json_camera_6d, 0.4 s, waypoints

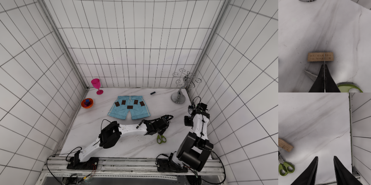R 379 235 820, 11 42 90, 99 7 -15, 38. L 188 281 884, 49 16 86, 69 53 -49, 0. Camera 880, -1 -67 -74
{"right": {"position": [0.379, 0.235, 0.820], "rotation": [0.124, -0.903, 0.410, 0.986, 0.067, -0.152], "gripper": 0.038}, "left": {"position": [0.188, 0.281, 0.884], "rotation": [0.534, -0.833, -0.145, 0.692, 0.529, -0.491], "gripper": 0.000}}

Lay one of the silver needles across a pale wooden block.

{"right": {"position": [0.379, 0.235, 0.820], "rotation": [0.124, -0.904, 0.409, 0.986, 0.067, -0.151], "gripper": 0.039}, "left": {"position": [0.197, 0.278, 0.889], "rotation": [0.511, -0.838, -0.192, 0.689, 0.533, -0.492], "gripper": 0.000}}
